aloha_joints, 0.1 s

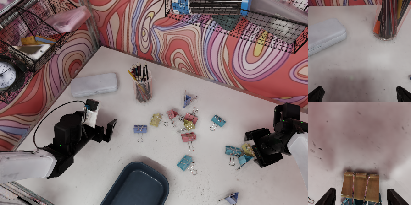R joints 6 136 111 -59 -7 56, 482 -239 33, 11 12 -99, -76 -63 -16, 67. L joints -1 89 19 41 -2 1, 366 304 67, 87 2 -49, 1 -100 -2, 93. Camera 135 -10 722, 48 21 -85, 40 -92 0
[-0.012, 1.553, 0.330, 0.713, -0.038, 0.023, 0.99, 0.103, 2.367, 1.944, -1.024, -0.119, 0.970, 0.72]

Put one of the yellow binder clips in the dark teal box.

[-0.012, 1.553, 0.330, 0.713, -0.038, 0.023, 0.99, 0.114, 2.380, 1.914, -0.985, -0.108, 0.967, 0.71]
